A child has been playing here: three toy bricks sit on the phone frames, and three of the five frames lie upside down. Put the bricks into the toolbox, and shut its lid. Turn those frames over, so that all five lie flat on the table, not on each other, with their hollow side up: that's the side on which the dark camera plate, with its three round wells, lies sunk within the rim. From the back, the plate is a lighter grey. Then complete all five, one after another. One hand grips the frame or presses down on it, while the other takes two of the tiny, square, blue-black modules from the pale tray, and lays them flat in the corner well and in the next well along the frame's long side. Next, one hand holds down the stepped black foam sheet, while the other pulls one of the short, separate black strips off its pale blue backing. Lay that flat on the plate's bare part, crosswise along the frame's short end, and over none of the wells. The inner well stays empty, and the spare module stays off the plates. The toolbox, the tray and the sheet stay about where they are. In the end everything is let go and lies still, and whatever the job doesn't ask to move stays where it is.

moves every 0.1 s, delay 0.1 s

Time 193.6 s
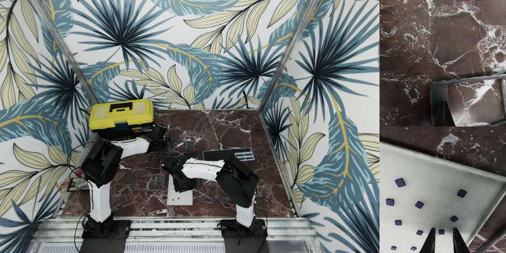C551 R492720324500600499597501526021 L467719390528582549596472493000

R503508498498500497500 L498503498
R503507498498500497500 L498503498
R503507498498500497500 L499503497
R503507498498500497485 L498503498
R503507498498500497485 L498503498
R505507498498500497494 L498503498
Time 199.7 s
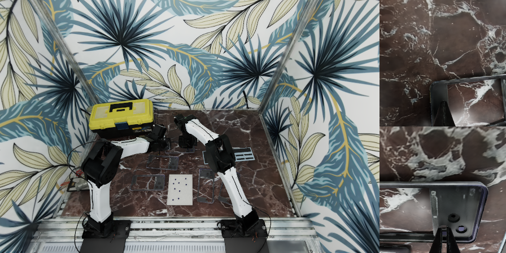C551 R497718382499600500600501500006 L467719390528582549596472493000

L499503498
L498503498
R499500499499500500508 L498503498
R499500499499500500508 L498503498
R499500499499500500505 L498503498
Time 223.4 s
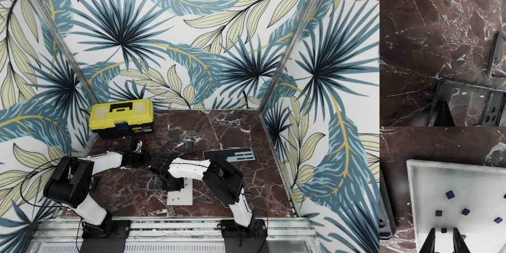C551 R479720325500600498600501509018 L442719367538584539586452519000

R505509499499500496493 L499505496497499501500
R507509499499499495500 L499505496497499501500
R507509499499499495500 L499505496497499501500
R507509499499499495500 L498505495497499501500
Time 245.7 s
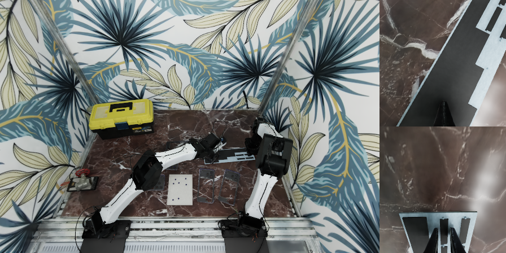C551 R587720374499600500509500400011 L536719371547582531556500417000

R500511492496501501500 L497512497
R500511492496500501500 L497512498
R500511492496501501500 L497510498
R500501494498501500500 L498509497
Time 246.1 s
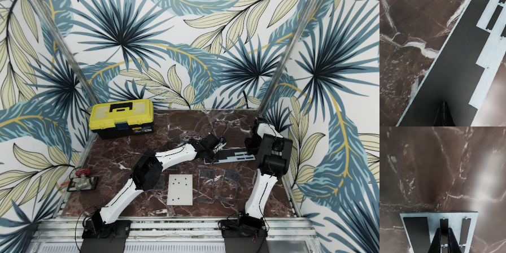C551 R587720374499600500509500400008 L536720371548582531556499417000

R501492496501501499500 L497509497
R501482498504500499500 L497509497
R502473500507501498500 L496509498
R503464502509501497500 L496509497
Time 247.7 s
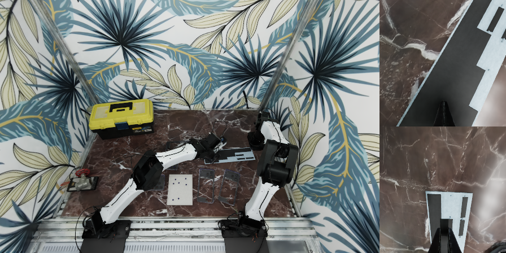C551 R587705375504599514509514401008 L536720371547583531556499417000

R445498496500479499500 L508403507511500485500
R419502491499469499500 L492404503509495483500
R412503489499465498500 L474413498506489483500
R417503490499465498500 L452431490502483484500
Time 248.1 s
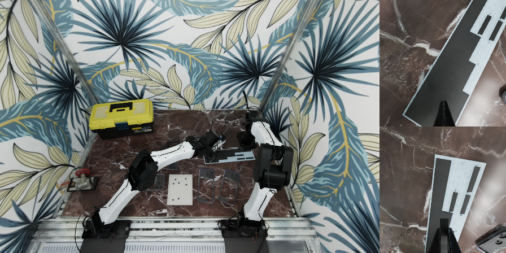C551 R569702374501599515530514406008 L532711369547583531558498418000

R420504491499466498500 L444440493501478482500
R421505491499466497500 L439447496500475481500
R420505489499466497500 L439450499500473480500
R420505490499466496500 L441451498501473479500
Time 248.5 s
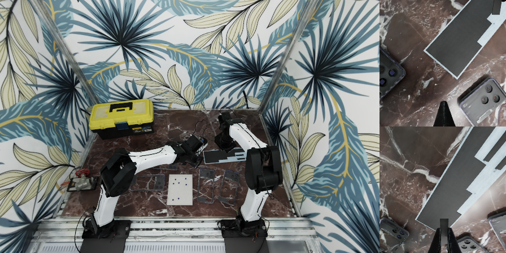C551 R540702372496599515563514423008 L507710359540586531573491432000

R421505492498466496500 L442454497501473479500
R421510492497465495500 L441457495501473479500
R422513490496465494500 L441460495501473480500
R422514488497465494500 L440464494500473480500
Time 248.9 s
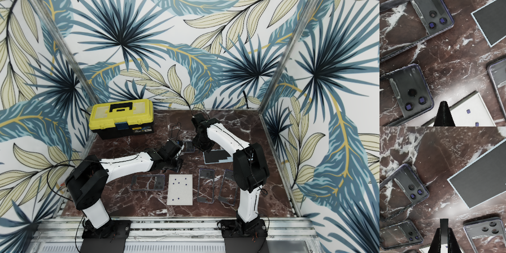C551 R511699370491598515586515452008 L481709352536587535588481456000

R422513488497465494500 L441467493500473480500
R435519488496469493500 L440471491500474480500
R447526489495473492500 L439474489499475481500
R476541489491482489500 L437477487499476481500
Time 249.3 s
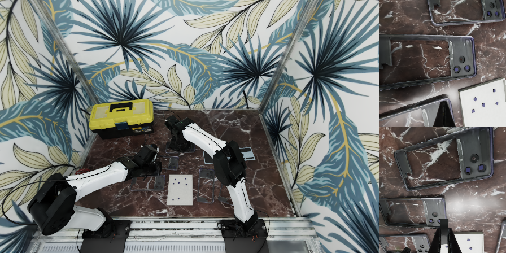C551 R483699368487598512598514485008 L456708346533586539595470486000

R495551490489490487500 L436480485498477482500
R508548492490495488500 L436484482498478483500
R509538494492497491500 L437487480497479484500
R507525497495498494500 L463486487500489487500
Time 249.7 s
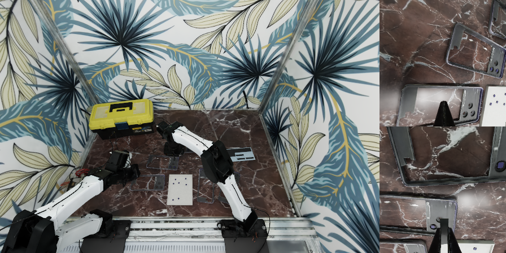C551 R478710365494600503600506495008 L430708341530585542589459520000

R505518499497499495500 L489485494503499492500
R505517499497499496500 L509483500507507495500
R505517499497499496500 L510482505509506496500
R505517500497499496500 L507481508510505497500
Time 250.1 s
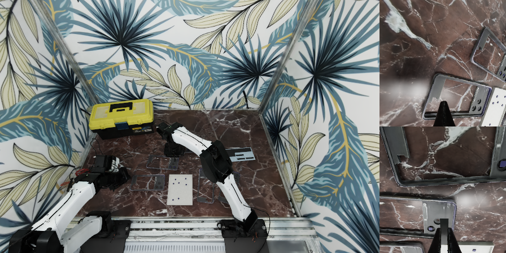C551 R478711365495600502600505495008 L422709336531586540583455533000

R504517499497499496500 L506480510510504497500
R504515499498499496500 L505482510509503498500
R503509499 L503486509507502499500
R502502500 L501490508505501500500
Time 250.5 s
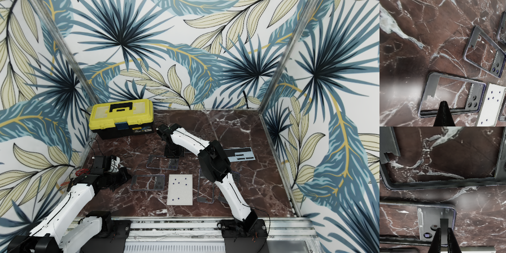C551 R479715364498600500600502496008 L424707336535584542583452528000

L501491508504501500500
L500493507503500500500
L500495505
L500499502
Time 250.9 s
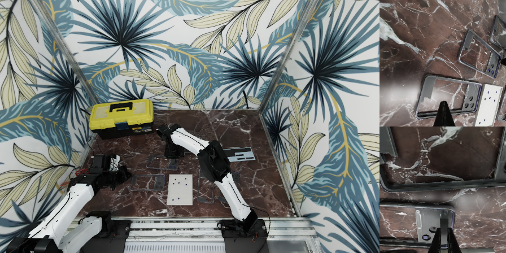C551 R479715365499600500600501496008 L424705338535582545583450525000

hold
L499501500
hold
R500503498
R499506497
R499508498
R498507500
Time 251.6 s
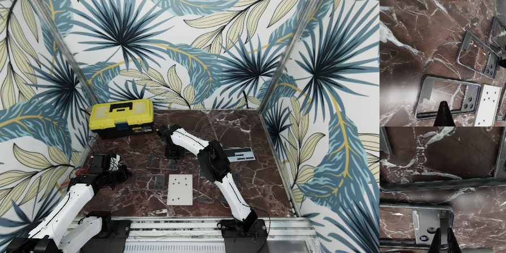C551 R480716364500600499600500496008 L424704338535582545583450525000

R496506502
R496506501
R496505501
R497504501
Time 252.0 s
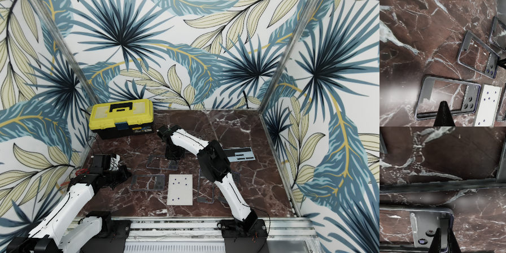C551 R480717364500600499600500496008 L424705338535582545583450525000

R497503501
R497503501
R497503501
R497502501
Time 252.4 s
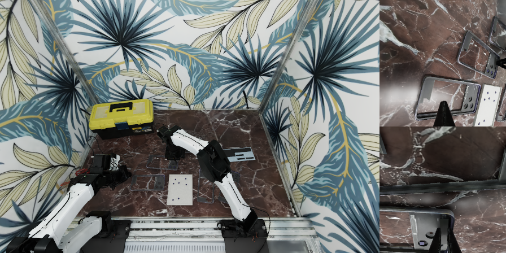C551 R480718364500600499600500496008 L424705338535582545583450525000

R498501500
R498501500
hold
hold
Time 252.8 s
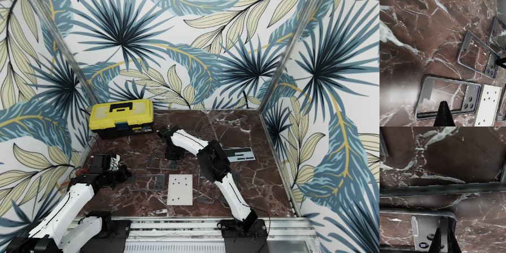C551 R480718364499600500600501496008 L424705338535582545583450525000

hold
R499500499499500500508
R499500499499500500508
R499500499499500500506
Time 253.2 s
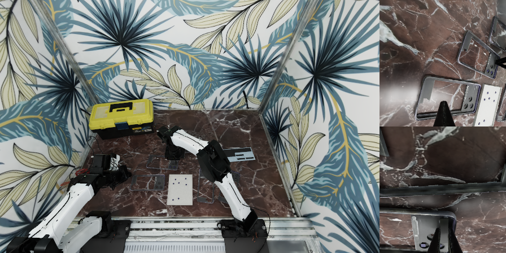C551 R480718364499600500600501496012 L424705338535582545583450525000

hold
hold
hold
R498483501503500503500 L501504506510500499500
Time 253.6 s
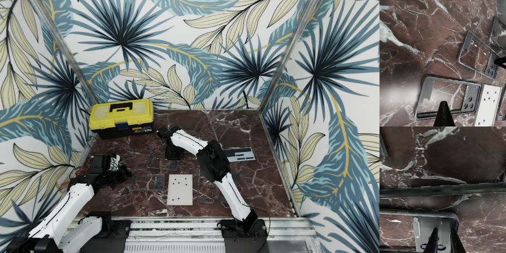C551 R479718364499600500600501496015 L424705338535582545583450525000

R497468502506499506500 L501507511519500499500
R496454504508500509500 L501519507512500499500
R494440506511500511500 L500526502501500500500
R493444490510501511500 L500518503497500500500
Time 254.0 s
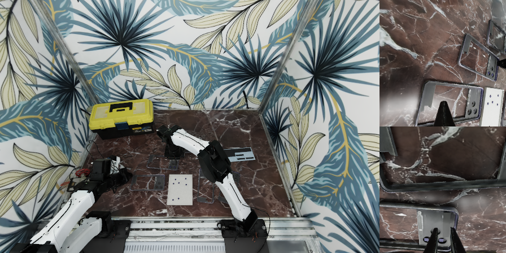C551 R479714365497600503600503496015 L424708339536577553583448520000

R494456471507502510500 L500515500496500500500
R495478444503503507500 L500509498
R493491430501505507500 L500507498499500500500
R491497425500507507505 L500510496
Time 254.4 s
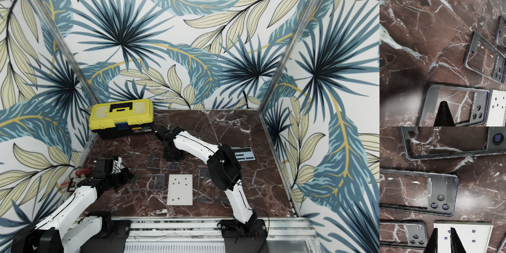C551 R478704353492599507600508496015 L424712340536580549583449522000

R489497427501509508505 L500511495497500500500
R488497430501510509505 L500511495497500500500
R489498430500511509500 L500512494496500500500
R493505447499511506500 L500510494497500500500
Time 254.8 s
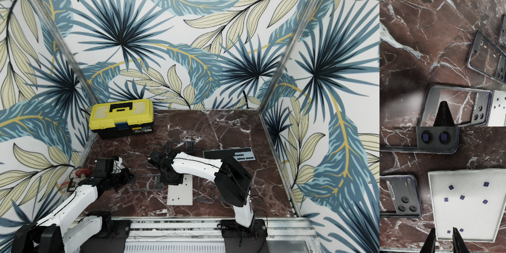C551 R476707325492600504599509494021 L424713340536581547583449524000

R496511463499510503500 L500508495
R499519484498509499500 L500506496
R503524495498507496500 L500506496
R503521500498504496500 L500506496
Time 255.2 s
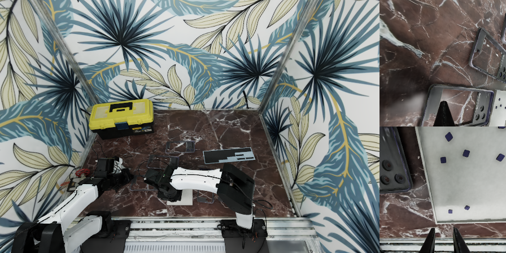C551 R475711312492600502599508487022 L424714339536581546583450524000

R504516500499502497500 L500506496
R503508501 L500506496
R502505501500501500500 L500505496
R503507501499501499500 L500503498
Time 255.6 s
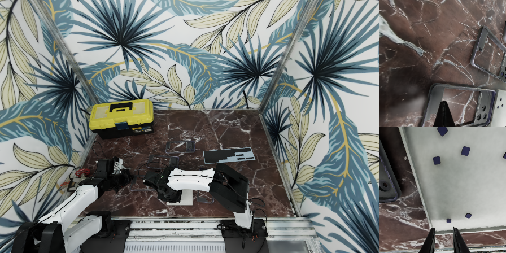C551 R476715312496600501599504485022 L424715339536582546583450524000

R504508500
R504508500499501498500
R504507500
R504506501
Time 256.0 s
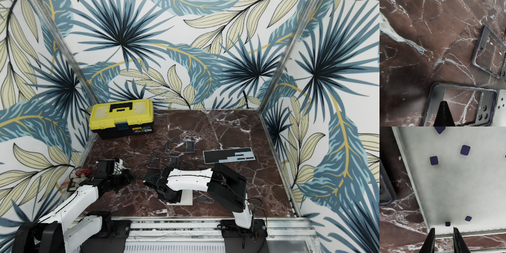C551 R476717312498600500599502485022 L424715338536582546583450524000

R503504501
R503503501
R503503501
R503503501
R503503501
R503503501
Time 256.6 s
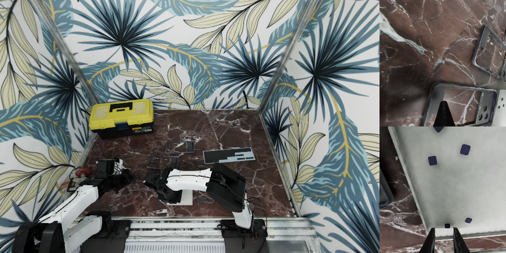C551 R476718312499600500599501485022 L424715338536582545583450524000

R502501500
hold
hold
hold
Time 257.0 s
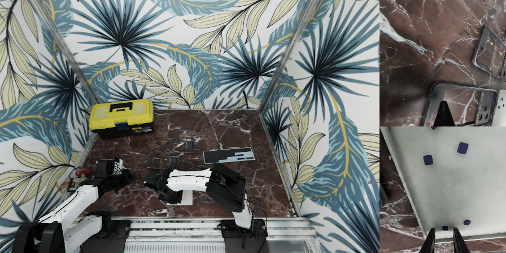C551 R477719311499600500599501485022 L424715338536582545583450525000

R501502500500500499500 L500505498497500500500
R502506499499500498500 L500510495495500501500
R503508499499500497500 L499511494494500501500
R504511499499500496500 L499509494494500501500
R504509499499500496500 L498508494495500501500
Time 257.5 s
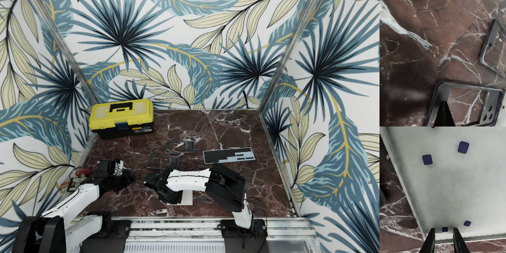C551 R477719311499600500599500485022 L424718337535584541583452527000

R503508499499500497500 L498508493495500502500
R503508499499500497500 L498505495496500502500
R503508499499500497500 L498505495496500502500
R503508499499500497485 L497505495496499502500
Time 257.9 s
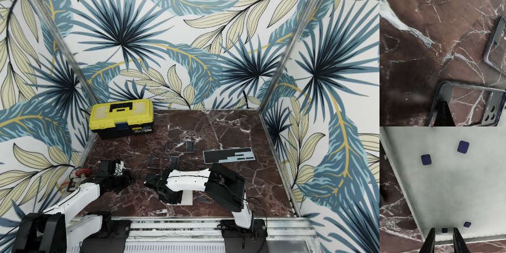C551 R477720311500600499599500485022 L424719336536585540583452528000

R503508499499500497485 L497505494496499502500
R506508499499500495493 L497505494496499502500
R508508498499500495500 L497505494496499502500
R508508498499500495500 L497505494496499502500
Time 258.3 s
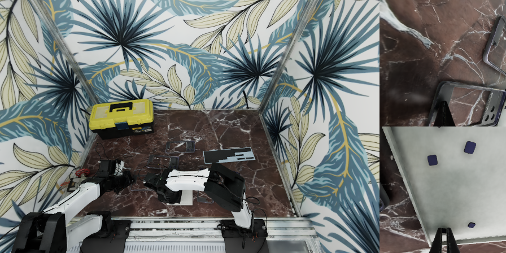C551 R476720312499600499599501485006 L424719337536585540583452528000

R508508498499500496500 L497505494496499502500
R505496499500500500500 L496505494496499502500
R502484500502500504500 L496505494496499502500
R499473501503500507500 L497505494496499502500
R496461503505500511500 L498505494496500502500
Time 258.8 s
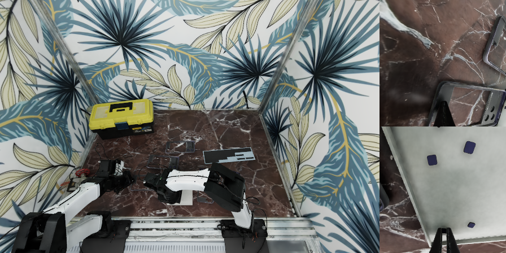C551 R476720311499600499599501485006 L424719337536585540583452528000

R487453508506499514500 L498505494496500502500
R484451511506499514500 L497505494496499502500
R468461527505493508500 L497505494496499502500
R452469542504487503500 L497505494496499502500
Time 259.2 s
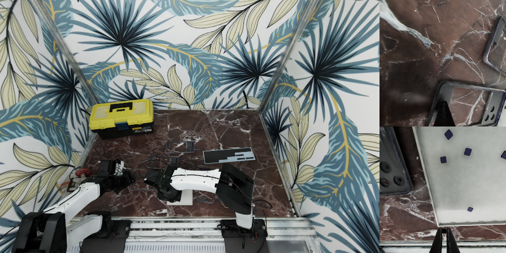C551 R474710313490599503598511485006 L424719337536585540583452528000

R451485546502485498500 L497505494496499502500
R466504537500485493500 L497505494496499502500
R493520515497488488500 L496505494496499502500
R506524503496491488500 L496505494496499502500
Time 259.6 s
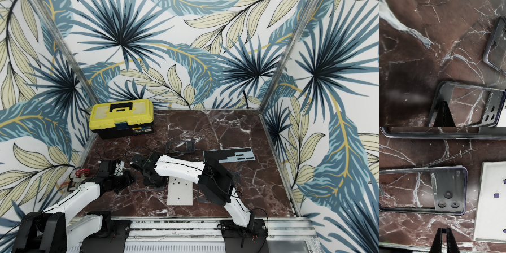C551 R457708327489599504599511495006 L424719337536585540583452528000

R510517498497495491500 L497505494496499502500
R506508500498497495500 L497505494496500502500
R501498502 L497505494496499502500
R499493503 L497505494496499502500
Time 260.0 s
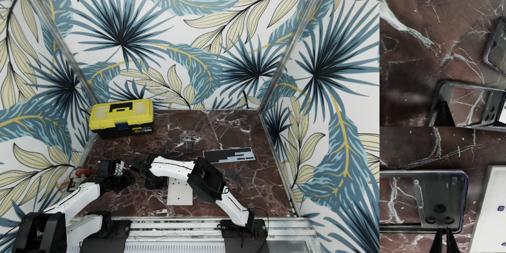C551 R460717326500600499600500499006 L424719337536585540583452528000

R498492504 L498505494496500502500
R498492504 L497505494496499502500
R498491504 L497505494496499502500
R498491504 L497505494496499502500
R498492504 L496505494496499502500
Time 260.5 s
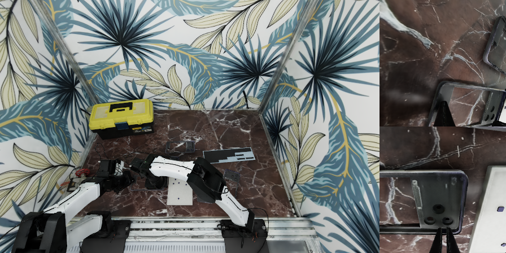C551 R460717326500600499600500499006 L424719337536585540583452528000

R499494502 L496505494496499502500
R499496501 L497505494496499502500
R499496500 L497505494496500502500
R499496500 L497505494496499502500
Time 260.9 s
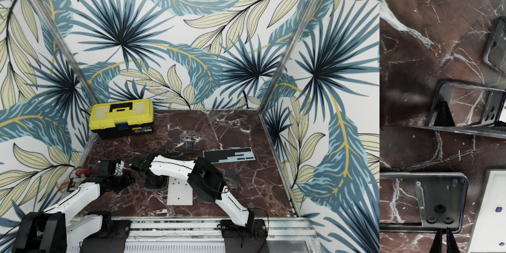C551 R460716327499600499600501500006 L424719337536585540583452528000

R499497500 L497505494496499502500
R499497500 L497505493496500502500
R499497500 L497505494496499502500
R499497500 L497505494496499502500
R499497500 L497505493496500502500
R499497500 L497505494496499502500
R499497500 L497505494496499502500
R499497501 L497505493496500502500
R500498501 L497505494496499502500
R500498501 L497505494496499502500
L497505494496500502500
L497505494496499502500
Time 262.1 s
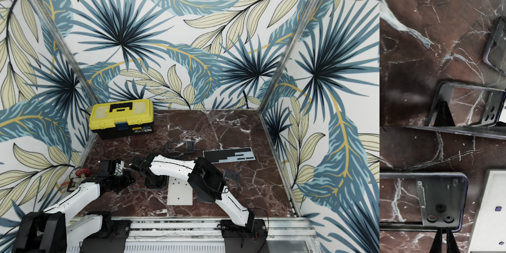C551 R459715327499600499600501500006 L424719337536585540583452528000

L497505494496499502500
L497505493496500502500
L497505494496499502500
R503502501 L497505494496499502500
R506503502 L497505494496500502500
R506505502 L497505494496499502500
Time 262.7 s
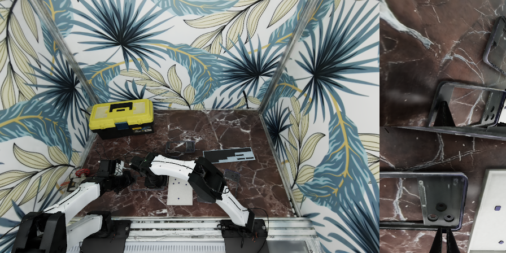C551 R459715327499600499600501500006 L424719337536585540583452528000

R505506502 L497505494496499502500
R501508502 L497505493496500502500
R501509502 L496505494496499502500
R500509502 L497505494496499502500
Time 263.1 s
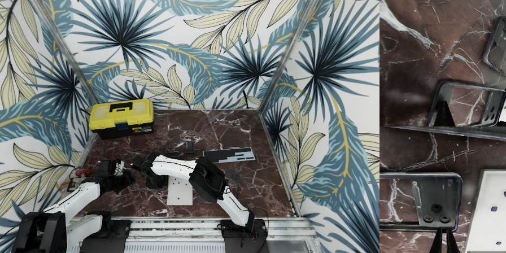C551 R461715327499600499600501500006 L425719337536585540583452528000

R501509501 L498505493496500502500
R501508501 L497505493496500502500
R502508501 L497505494496499502500
R502507501 L497505494496499502500
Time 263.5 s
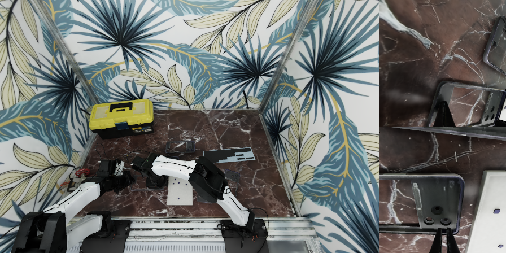C551 R460716327498600499600502500006 L425719337536585540583452528000

R502507501 L497505493496500502500
R502506501 L497505494496499502500
R501504501 L497505493496499502500
R500503501 L497505493496500502500
